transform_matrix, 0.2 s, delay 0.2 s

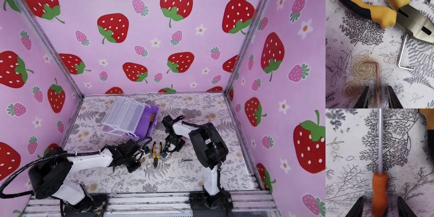R 285 -150 17, 0 0 -100, 67 74 0, 50. L 193 67 16, 17 -29 -94, -87 -49 0, 27. Camera -121 -100 900, 63 2 -78, -2 -100 -3
right matrix: -0.739 0.673 0.000 0.285 0.673 0.739 -0.003 -0.150 -0.002 -0.002 -1.000 0.017; gripper: 0.050
left matrix: 0.463 -0.870 0.167 0.193 -0.820 -0.493 -0.290 0.067 0.335 -0.003 -0.942 0.016; gripper: 0.027

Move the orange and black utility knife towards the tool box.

right matrix: -0.739 0.673 0.002 0.284 0.673 0.739 -0.002 -0.150 -0.003 0.000 -1.000 0.017; gripper: 0.000
left matrix: 0.464 -0.871 0.159 0.191 -0.821 -0.491 -0.291 0.068 0.332 0.005 -0.943 0.012; gripper: 0.026
